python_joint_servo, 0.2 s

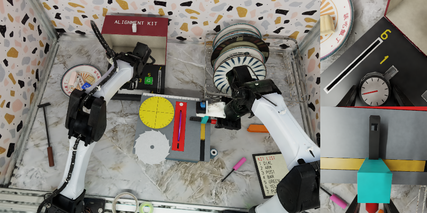R joints 18 101 87 -71 -15 -70, 310 -164 137, 0 26 -97, 100 -2 0, 32. L joints -20 140 119 -58 -29 -65, 512 215 47, 33 40 -85, 75 -66 -2, 51. Camera -7 22 887, 43 2 -90, 8 -100 1
right.servo_j([0.309, 1.771, 1.510, -1.248, -0.256, -1.224])
right.gripper.move(0.032)
left.servo_j([-0.345, 2.440, 2.074, -1.019, -0.511, -1.126])
left.gripper.move(0.051)

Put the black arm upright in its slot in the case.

right.servo_j([0.310, 1.773, 1.509, -1.246, -0.263, -1.222])
right.gripper.move(0.028)
left.gripper.move(0.050)
